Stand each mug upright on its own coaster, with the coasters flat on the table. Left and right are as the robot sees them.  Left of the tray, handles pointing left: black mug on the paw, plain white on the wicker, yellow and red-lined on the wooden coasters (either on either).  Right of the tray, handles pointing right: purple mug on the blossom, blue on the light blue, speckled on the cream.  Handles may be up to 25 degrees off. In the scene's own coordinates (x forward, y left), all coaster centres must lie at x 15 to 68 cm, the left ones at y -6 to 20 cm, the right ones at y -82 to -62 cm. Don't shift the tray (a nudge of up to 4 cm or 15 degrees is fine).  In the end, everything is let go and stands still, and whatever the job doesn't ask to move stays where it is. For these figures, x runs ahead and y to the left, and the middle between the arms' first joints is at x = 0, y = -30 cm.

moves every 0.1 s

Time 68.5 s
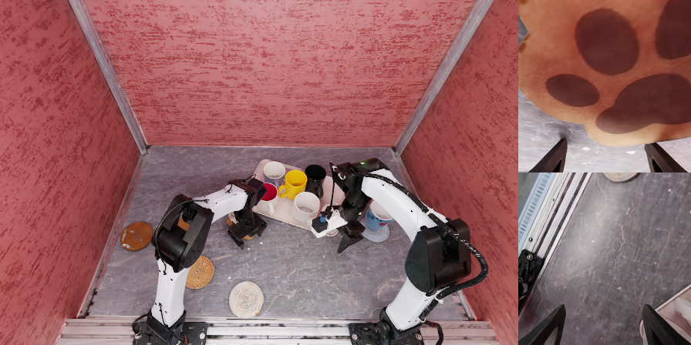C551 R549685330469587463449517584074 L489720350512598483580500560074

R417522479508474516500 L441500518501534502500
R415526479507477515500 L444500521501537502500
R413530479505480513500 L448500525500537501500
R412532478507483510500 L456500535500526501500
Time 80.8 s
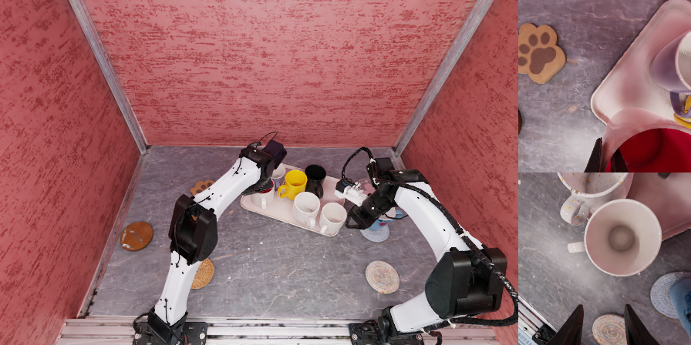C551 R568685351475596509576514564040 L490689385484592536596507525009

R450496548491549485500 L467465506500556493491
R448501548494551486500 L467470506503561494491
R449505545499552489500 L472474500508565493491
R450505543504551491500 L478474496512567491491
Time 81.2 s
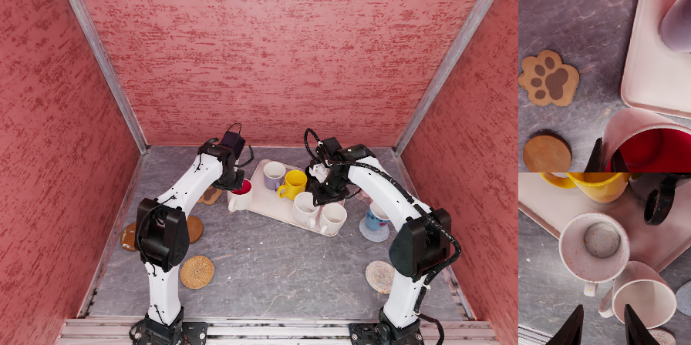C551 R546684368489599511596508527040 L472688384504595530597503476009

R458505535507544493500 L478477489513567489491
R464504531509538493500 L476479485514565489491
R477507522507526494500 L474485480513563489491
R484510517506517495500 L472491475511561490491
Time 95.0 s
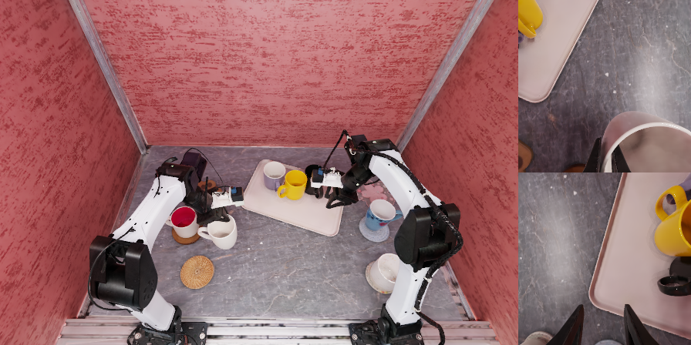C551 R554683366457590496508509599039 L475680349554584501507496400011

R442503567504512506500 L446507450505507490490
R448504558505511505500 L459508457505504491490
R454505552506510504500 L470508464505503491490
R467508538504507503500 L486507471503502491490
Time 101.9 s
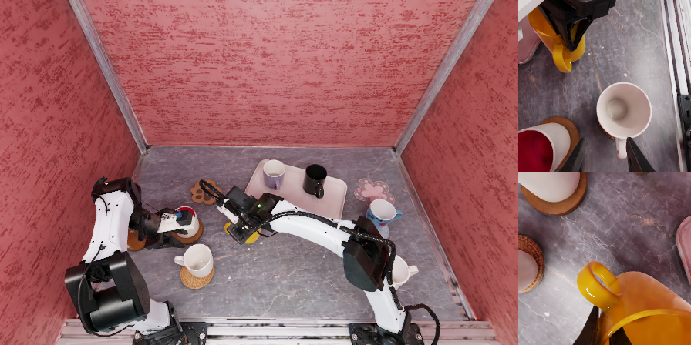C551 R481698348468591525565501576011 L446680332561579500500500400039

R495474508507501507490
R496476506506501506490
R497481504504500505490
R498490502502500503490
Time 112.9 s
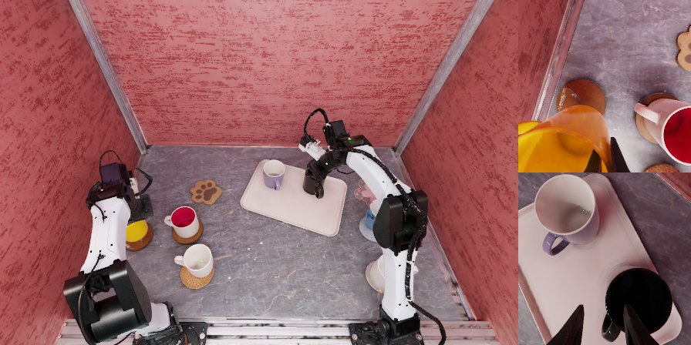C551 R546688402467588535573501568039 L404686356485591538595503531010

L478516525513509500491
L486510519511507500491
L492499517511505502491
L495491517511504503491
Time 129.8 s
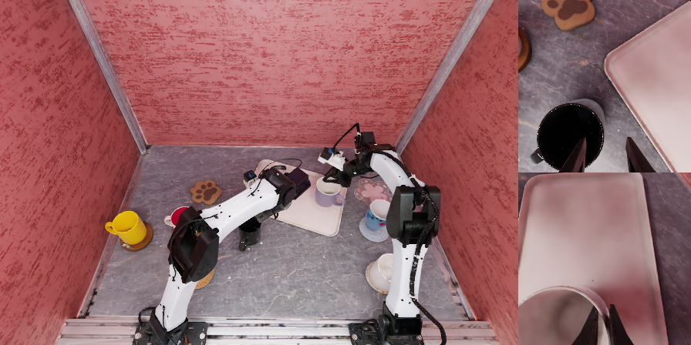C551 R561698401439576522538503592012 L498688363471587539581500559039

R496473494504497508490
R494470495504498508490
R495471494503499507490
R496471494502499507490
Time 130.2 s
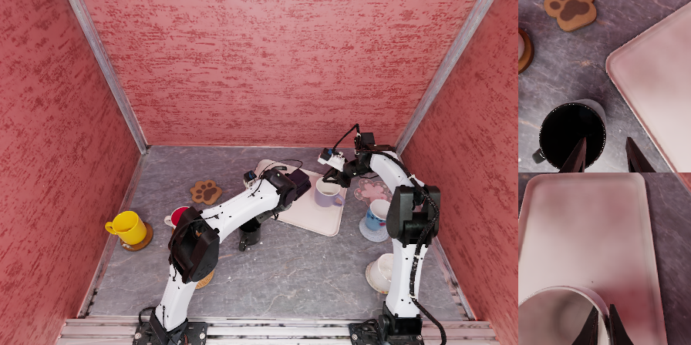C551 R560697401438575523536502593012 L498688363470587539580501559039

R496472493502499507490
R496473493502499507490
R497479495501500505490
R498490496500500503490
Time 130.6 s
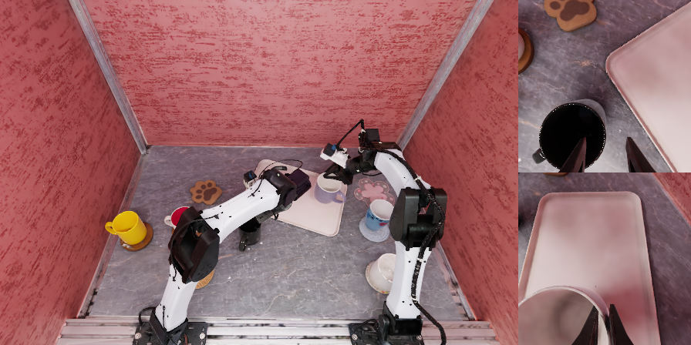C551 R559690400435571525536500593012 L498688363470587539580501559039

R499501497
R500507499
R500507500
R500506500
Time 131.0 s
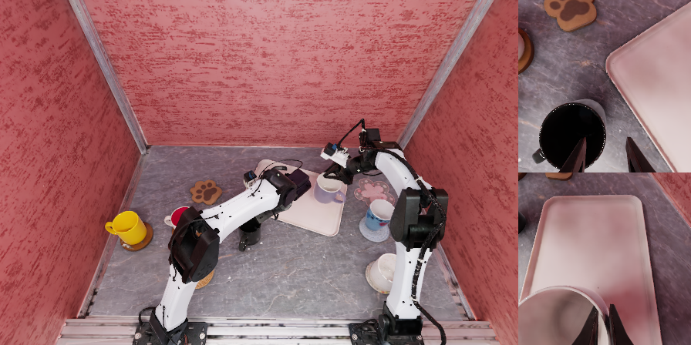C551 R559689400433571524535501594012 L498688363470587539580501559039

R500506501
R500506501
R500505501
R500505501
R500505501
R501504501
R501504502
R501504502
R503511503501502500490 L504511505501501498500
R505518505503504500490 L506522509503502496500
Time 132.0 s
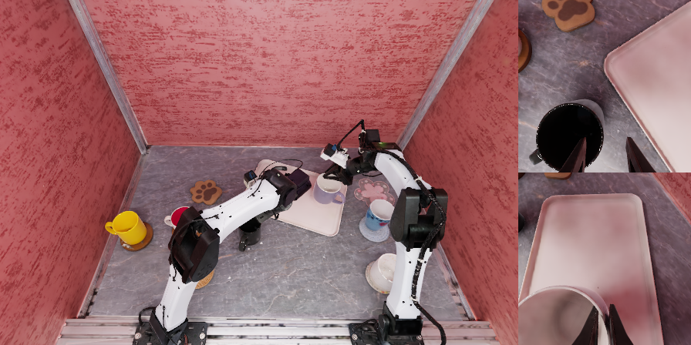C551 R559690400433570525536501593012 L498689363471587540581500559039

R506521501502504500490 L503535508502503497500
R507514501503504500490 L499540506501503498500
R507504504505503499490 L498531505501503498500
R507500505506503499490 L498523504500502499500
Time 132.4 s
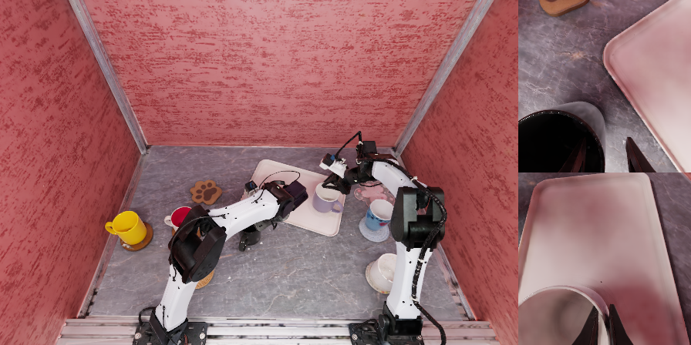C551 R560702397434571524539506592012 L498702363471587541582500557039

R505499503505502499490 L497514504
R504500501504501499490 L496509503
R504500501503501498490 L496508501499500500484
R504500501502500498490 L497507500498500500484
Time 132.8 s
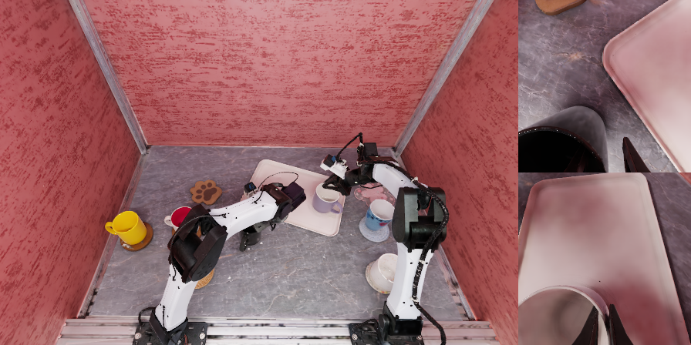C551 R560702397433570526540505591012 L497704364471586541582500557029

R503500499501500498529 L497506499498501500468
R503500496500499498529 L497507499498501500476
R510490494499501497521 L496507498497501500490
R517480490497503496500 L494507496497500501490
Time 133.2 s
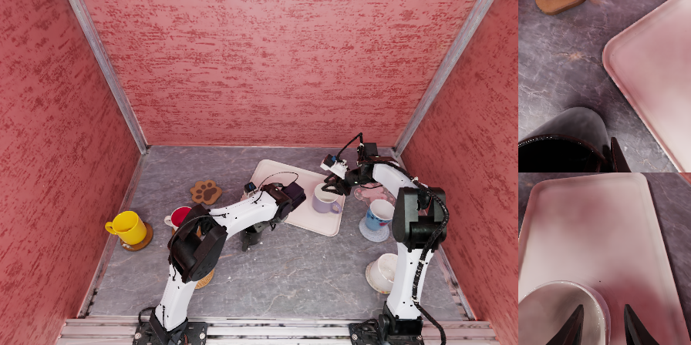C551 R561702397433570525541506591039 L497704364471587541582500557011

R521473493492513493500 L492496495496500503490
R522466498490522489500 L489484493495501504490
R511468504484539484500 L492468497495503503490
R503477505478552480500 L494452501496505502490
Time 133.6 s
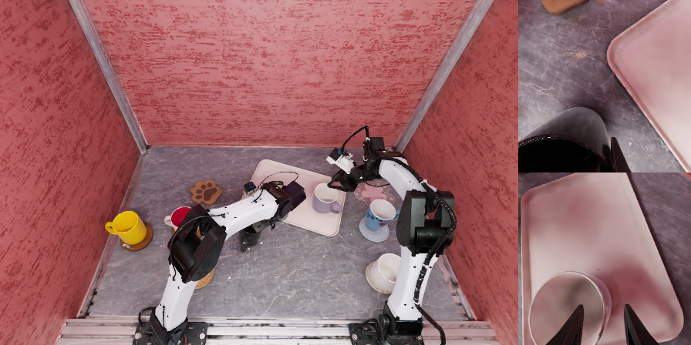C551 R565696396441576528556513582039 L497703363470587538583503556011

R496486502476562479500 L496447515497514499490
R498490500477568479500 L493452523497522498490
R510491498482574480500 L482460535497534499490
R521488500488577479500 L478459546499544498490
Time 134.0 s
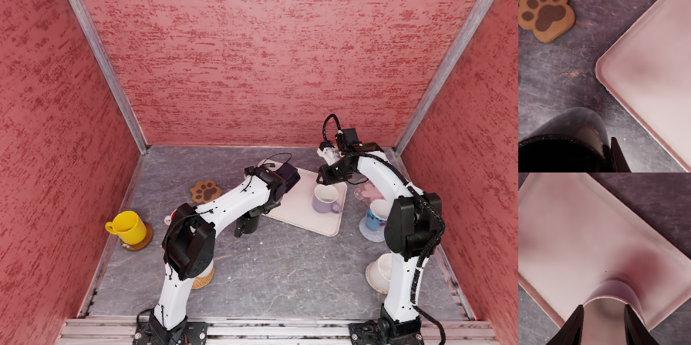C551 R557691396475592532595516528039 L495692370479590538592505539011

R522492500495577480500 L475458555504551496490
R519497499499576481500 L476460558509555495490
R512502496505570482500 L469472551509557496490
R506499497511564482500 L465483545509559497490
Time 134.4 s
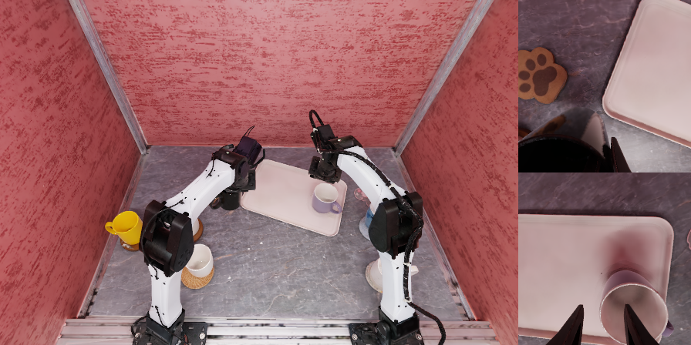C551 R554689396508594533593505463039 L481687386501592540600500496011

R503500498511546484500 L459491538509556498490
R500501501510530486500 L456491534511553497490
R508501502507518487500 L462492531513545496490
R514499503505511488500 L469495530513538495490
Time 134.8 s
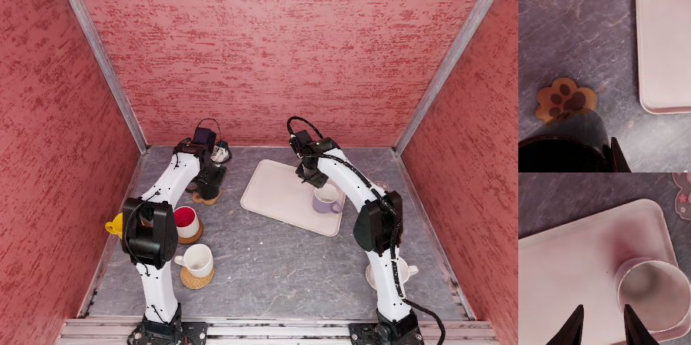C551 R549691395522591534579503439039 L463688393517592536592498461011

R517497504504507489500 L482502526511526496490
R516495504504504490500 L490504523509517496490
R515495504503503490500 L501494521510511496490
R514496504503502490500 L506485520512508496490
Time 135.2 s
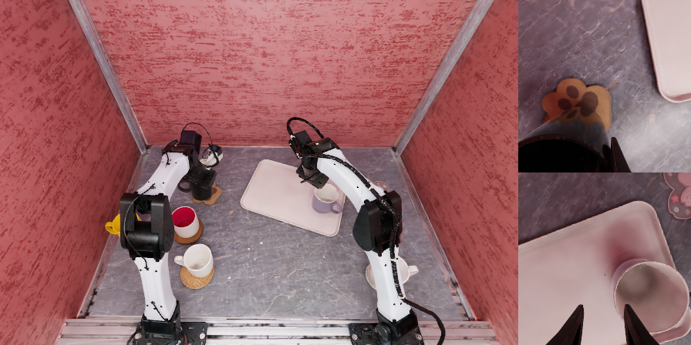C551 R550691395526590534576502435039 L455695395524592531584496446011

R513496504502501490500 L507482520512506496490
R511497504502501492500 L506482519511504496490
R508498503502501494500 L506482518511504496490
R505499501501500496500 L506482518510504496490
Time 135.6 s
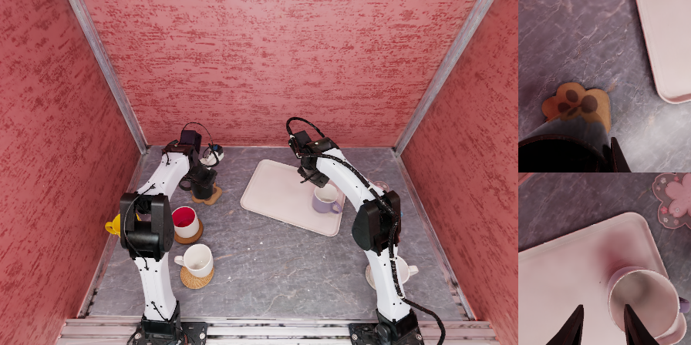C551 R553690396532588535575499434039 L456694396526591532583497444011

R503500500 L505483517510503497490
L503485514508502498490
L501489510506501498490
R499502499 L500493505503500499490
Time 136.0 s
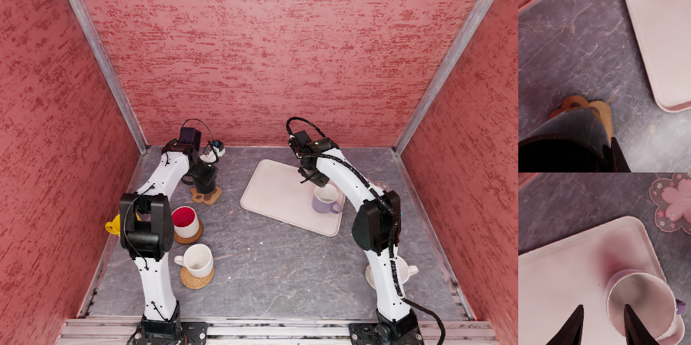C551 R553690396533587536575498434039 L458692400529588538581498441011

R499502499 L499495502
R499502499 L498497501
R499502499 L498497500
L498498500
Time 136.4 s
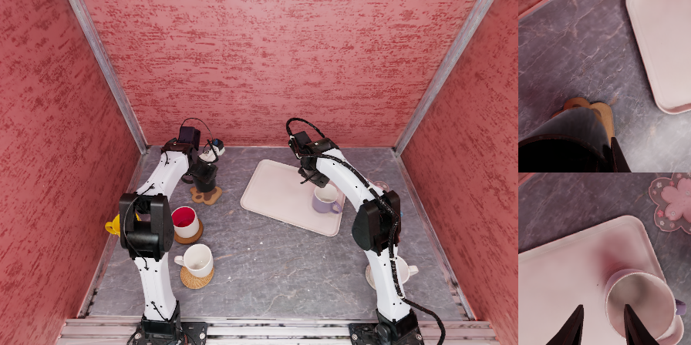C551 R553690396534587535575497434039 L458691400529588538581499441011

hold
R498499501
R498499500
R499499500
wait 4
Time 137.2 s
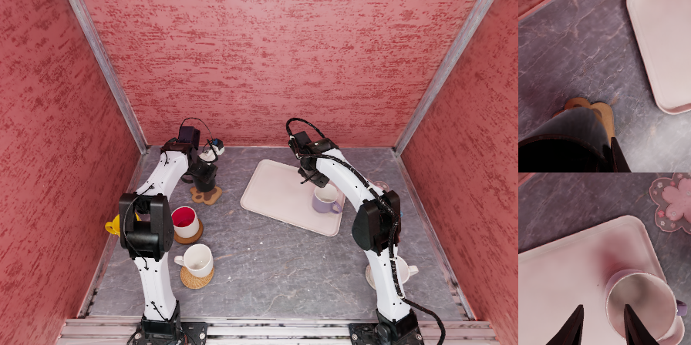C551 R553691396534587535575498434039 L457691400529587539581499442011

hold
hold
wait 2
R498510505502500502500 L498506501502500500490
R496521510505500503500 L496512503503500500490
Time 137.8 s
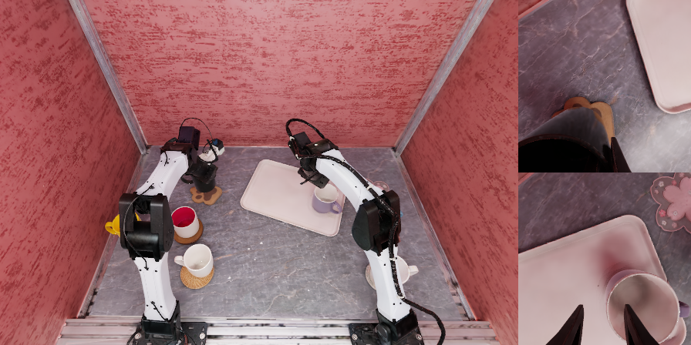C551 R553691396534587535575498434039 L457691400529588538581498442011

R498531508504499503500 L495518502
R500530507504500503500 L494521499
R500519506504500503500 L496520498
R501510506505500503500 L498517499
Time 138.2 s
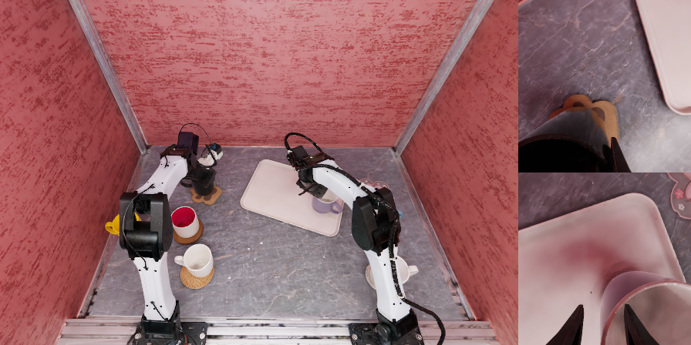C551 R554707395534588533576495435039 L456697400529588539582499443011

R501503505504500502500 L499516498501502500490
R502500503503501502500 L500516497
R502496503502501502483 L500514497
R502495503502501502483 L500512496500501500490
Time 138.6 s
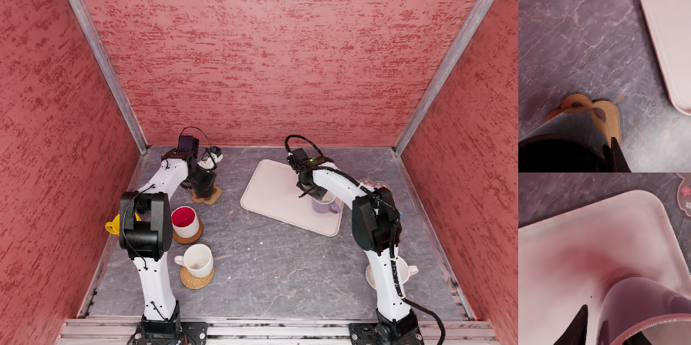C551 R554709396534588534576496435031 L455699400529587539582499443011

R502495502502501502468 L501509495498501500530
R501496502502501502477 L501507494498501500530
R503496499500501501487 L499495487496501500523
R504497498499501500487 L497484480494502500500
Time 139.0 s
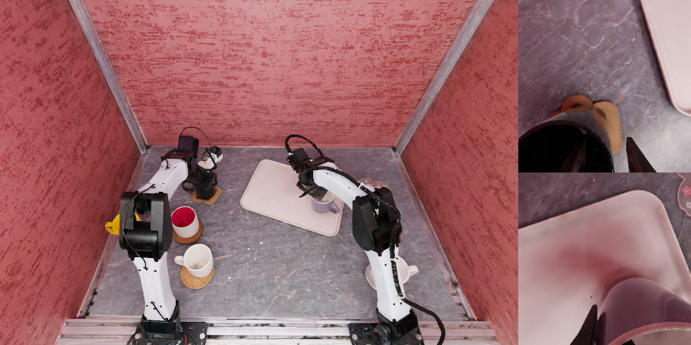C551 R554709396534588535576496435014 L455698400528587540582500442039

R505486495498501499487 L494467477494502500500
R507475493496500499490 L492455476495501500500
R506457496496499499490 L494460480496501499500
R505443501498497499488 L496473483496501499500
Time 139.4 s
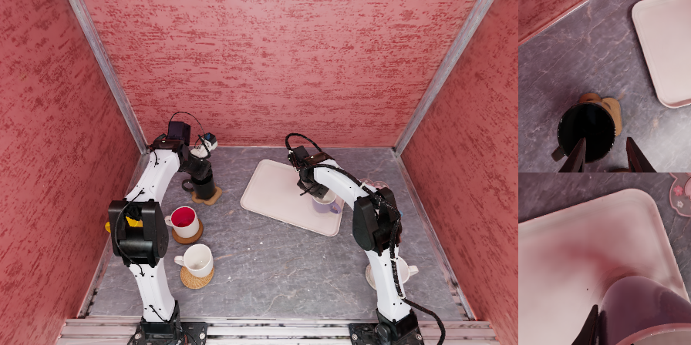C551 R554704394533589532577494436012 L452680399528585545582503443039

R510435511502488500488 L499495484494501499500
R518441515502480500488 L501512484491501499500
R540451517501471499490 L501518485491501499500
R554447524503464501490 L502517487492501499500
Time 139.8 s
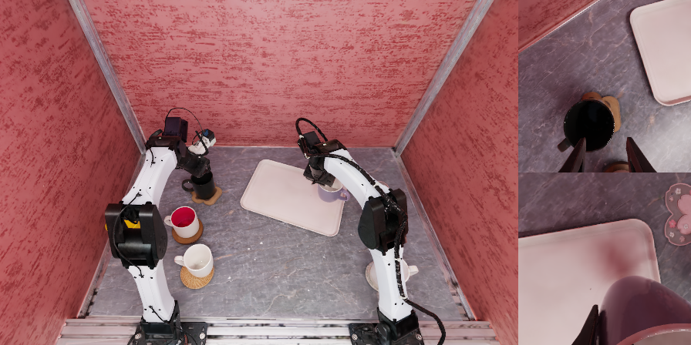C551 R560693398525591534587494452012 L452677398528585545582503443039

R570453526507460502490 L502516488493501499500
R578463527510458503490 L502516489493501499500
R574481522510459501490 L501515489493501499500
R566491520512460500490 L501514491494501500500
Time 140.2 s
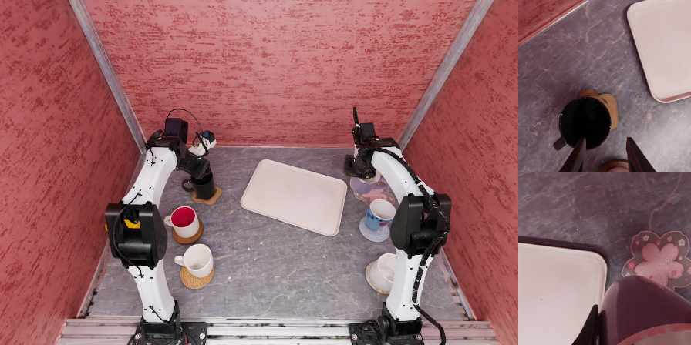C551 R589691401509592538598498480012 L452678397529586542581501442039

R550495519513465500490 L500512494495501500500
R537493518514470501490 L500508497
R522488518514480501490 L500506499
R514490516512488501490 L500505501
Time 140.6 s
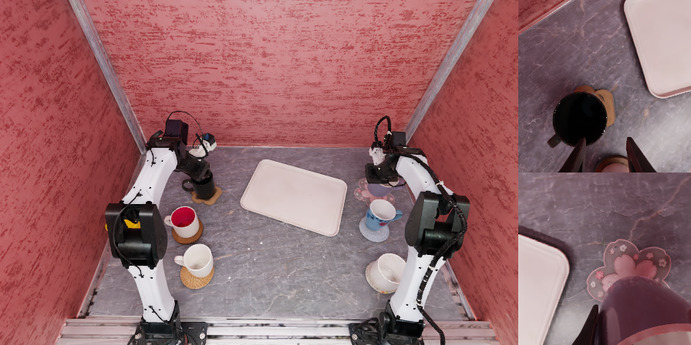C551 R604698401499592540600500502012 L452680395529587540581499441039

R505488514510493500490 L500505501
R501485513510495501490 L500505501
R501482514510497500490 L500504501
R501481514510498500490 L500504501
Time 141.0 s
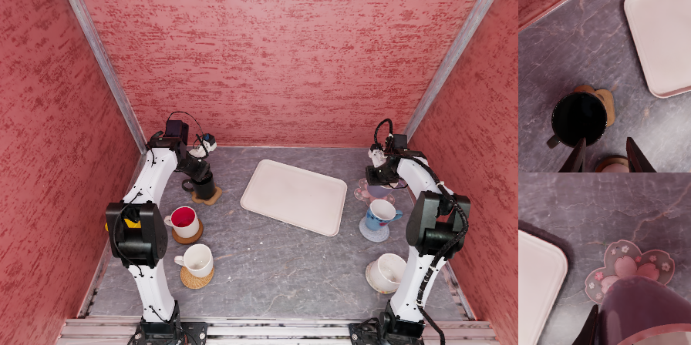C551 R604699401497592540600501506012 L452680395529587539581499441039

R501479514509499500490 L500502501
R502479514509499500490
R502480512508499500490
R501481510507499500490
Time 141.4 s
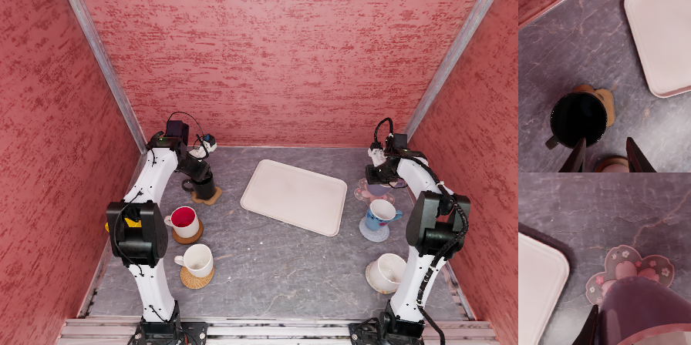C551 R604699403496590543600501507012 L452681395529588538581499441039

R502483508506500500490
R502484506505500500490
R502486505504501499490
R502489503503500499490
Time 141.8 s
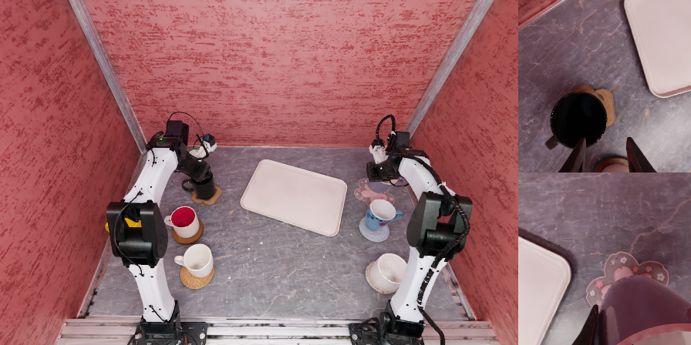C551 R604695404496588547600501508012 L452681395529588538581499441039

R501495501
hold
R500504499
R500504499
R500504499
R500504499
R500504499
R500504499
R500503499
R500504499
R500503499
R502511500501501500490
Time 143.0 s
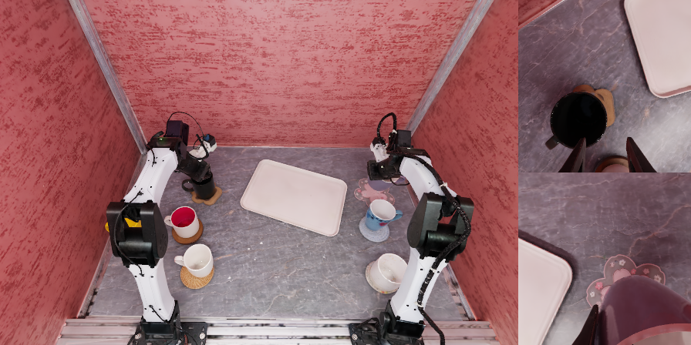C551 R604694405496588548600500508012 L452681395529588538581499441039

R504518502502501500490
R505526498
R505527495500502500490
R505523495
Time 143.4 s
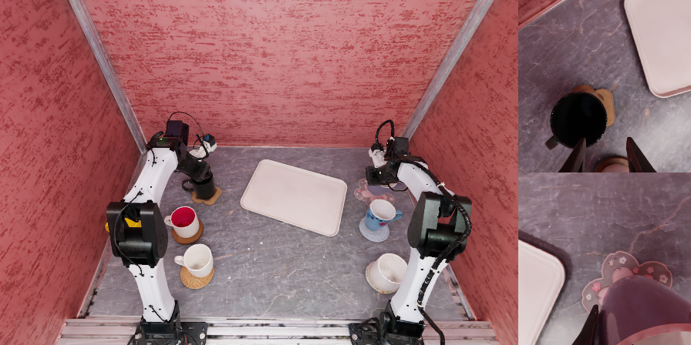C551 R605700404496588548600500507012 L452681395529588538581499441039

R504518497
R504515499
R503514499
R503515497500502501490
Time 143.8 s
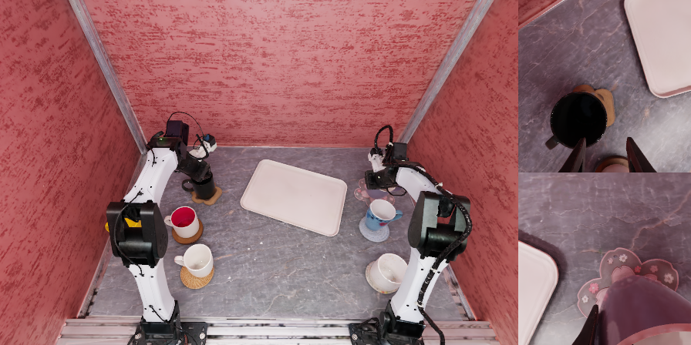C551 R606705403497587549600500507012 L452681395529588538581499441039

R502518496498502501490
R502515496
R501513496
R501513494497502501529
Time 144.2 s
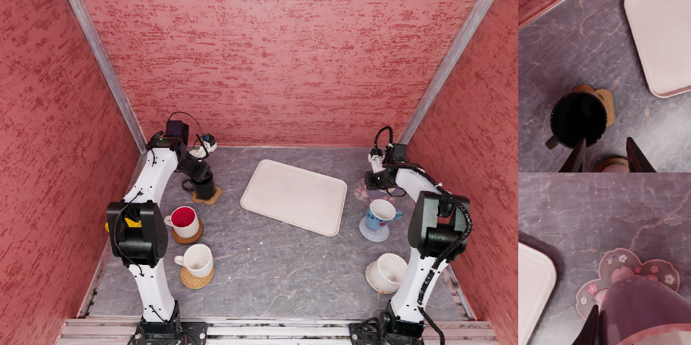C551 R606706403497587549600499507015 L452681395529588538581499441039

R500514492496501501529
R500504486494501502522
R499497478491501502500
R499482473491501502500
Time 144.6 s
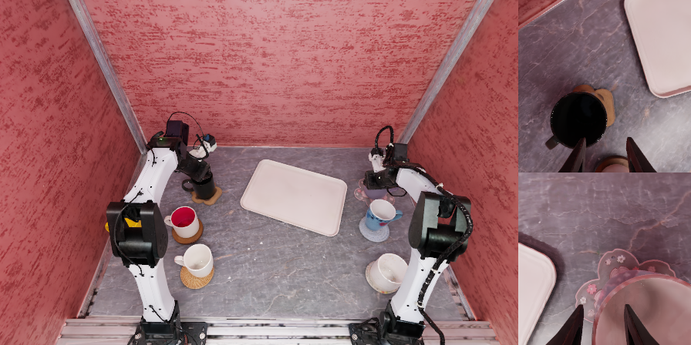C551 R606704403497587549600499507039 L452681395529588538581499441039

R499468472492501502500
R499460475494501502500
R499460476494501502500
R499473480494501502500
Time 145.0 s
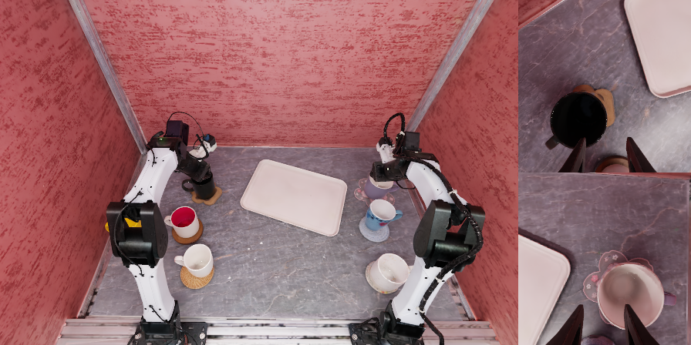C551 R607686400499585553600498506039 L452681395529588538581499441039

R499485483493501502500
R499501484492501503500
R499511485491501503500
R499514486491501503500
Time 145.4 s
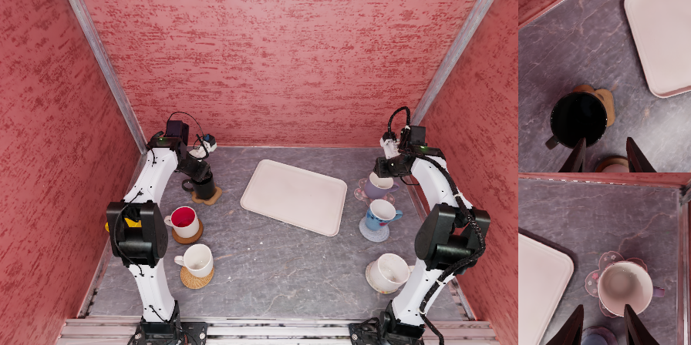C551 R607682399499585553600498506039 L452681395529588538581499441039

R498513488492501503500
R498512489493501502500
R498512490494501502500
R498511492494501502500
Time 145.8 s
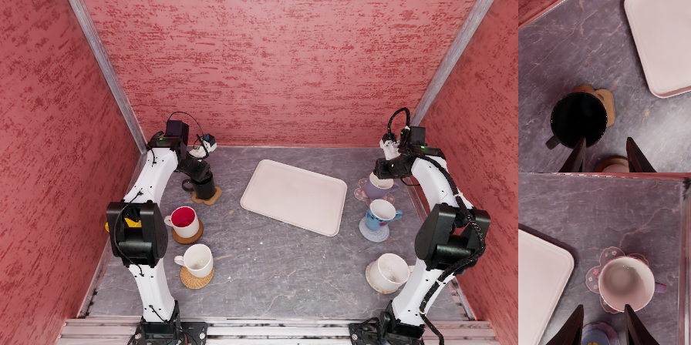C551 R607682398498586550600499506039 L452681395529588539581499441039

R499510494496501502500
R499508496497500502500
R500507498
R499506499
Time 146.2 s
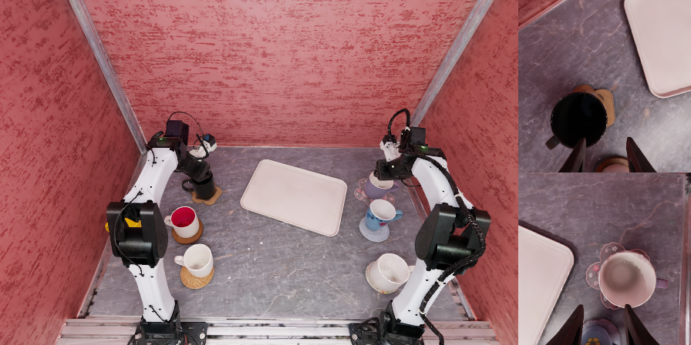C551 R607683396498587549600499506039 L452681395529588539581499441039

R498506499
R498506500
R498506500
R499506500
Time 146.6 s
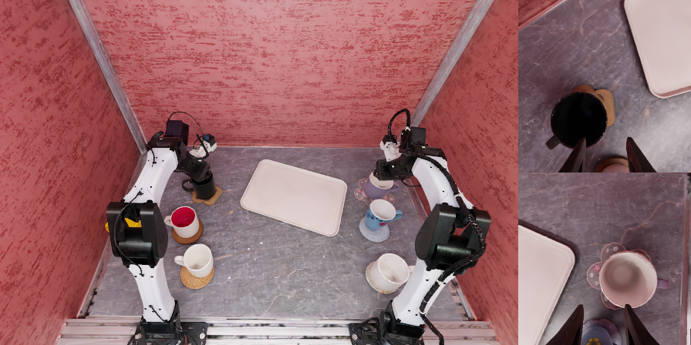C551 R607683396497587549600500506039 L452681395529588539581499441039

R499506500
R499505500
R500504500
R500503500
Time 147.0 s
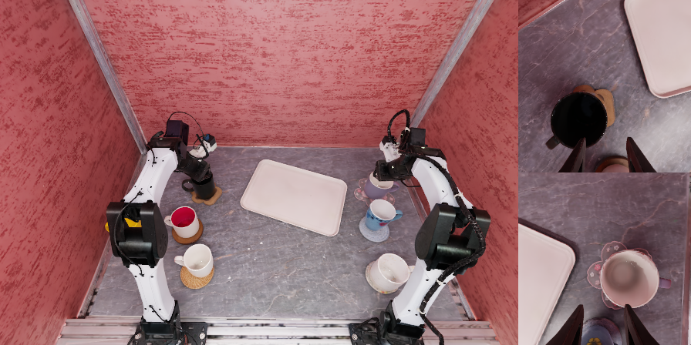C551 R607684396497588548600500506039 L452681395529588539581499441039

R500502501
hold
hold
hold
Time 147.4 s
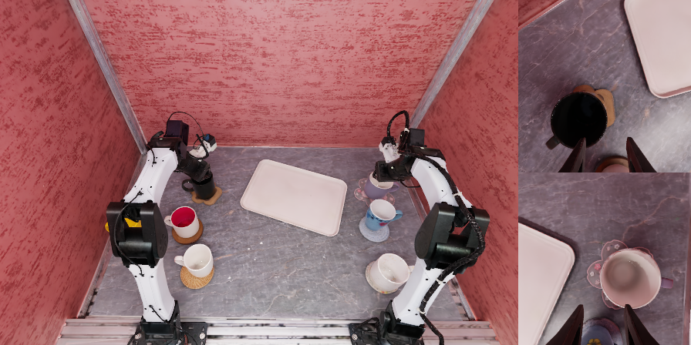C551 R607685396497588547600501506039 L452681395529588539581499441039

R500498501
R500498501
R500498501
R500498501
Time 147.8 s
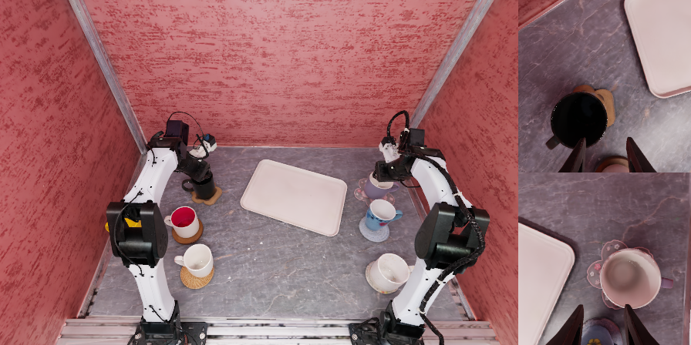C551 R607685396497588547600501506039 L452681395529587539581499441039

R500498501
R500498501
hold
hold
